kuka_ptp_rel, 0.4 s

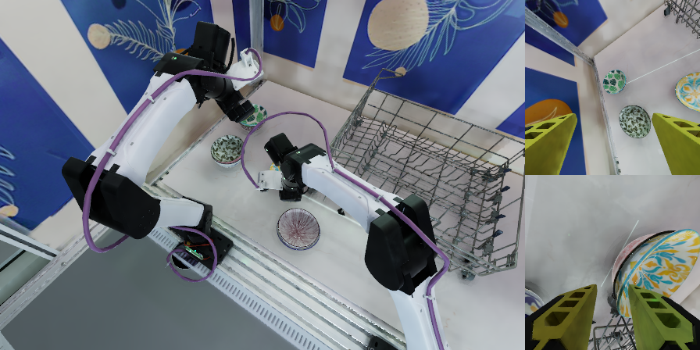R joints 65 135 117 -56 13 -56, 260 151 60, 31 14 -94, 82 47 34, 38. L joints 11 63 72 -52 0 40, 302 367 295, 71 16 -69, -26 -85 -46, 93. Camera -129 6 708, 49 31 -82, 54 -84 0

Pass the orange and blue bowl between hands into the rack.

R: PTP_REL {A1 -0.10, A2 0.49, A3 1.06, A4 -0.95, A5 0.00, A6 0.12}
R: GRIP(37.7)
